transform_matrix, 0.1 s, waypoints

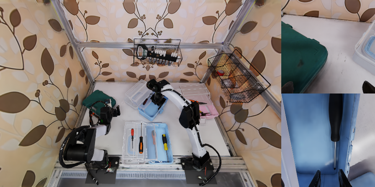R 393 -67 110, 10 -5 -99, -60 -80 -2, 21. L 374 292 95, 91 -1 -41, 3 -100 9, 93. Camera -130 60 882, 64 1 -77, 1 -100 0
right matrix: 0.793 -0.601 0.097 0.393 -0.600 -0.799 -0.046 -0.067 0.105 -0.021 -0.994 0.110; gripper: 0.021
left matrix: 0.407 0.033 0.913 0.374 0.100 -0.995 -0.008 0.292 0.908 0.094 -0.408 0.095; gripper: 0.093

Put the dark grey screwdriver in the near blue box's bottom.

right matrix: 0.798 -0.602 -0.028 0.389 -0.600 -0.788 -0.140 -0.074 0.062 0.129 -0.990 0.049
left matrix: 0.406 0.034 0.913 0.374 0.099 -0.995 -0.007 0.292 0.909 0.093 -0.407 0.096
